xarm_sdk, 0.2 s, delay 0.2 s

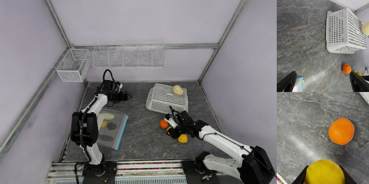R 203 -150 82, 26 38 -89, 63 -76 -14, 53. L 429 156 163, 39 -63 -67, -21 -77 60, 95. Camera -116 78 886, 64 -2 -77, -2 -100 0
right.set_servo_cartesian([203.2, -149.7, 82.0, -171.0, -26.1, 35.6])
right.set_gripper_position(469)
left.set_servo_cartesian([429.0, 156.1, 163.4, 138.3, -25.4, 5.9])
left.set_gripper_position(840)

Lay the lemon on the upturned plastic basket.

right.set_servo_cartesian([201.9, -150.6, 84.4, -171.2, -26.4, 35.8])
right.set_gripper_position(425)
left.set_servo_cartesian([429.0, 156.0, 163.6, 138.2, -25.4, 5.9])
left.set_gripper_position(850)
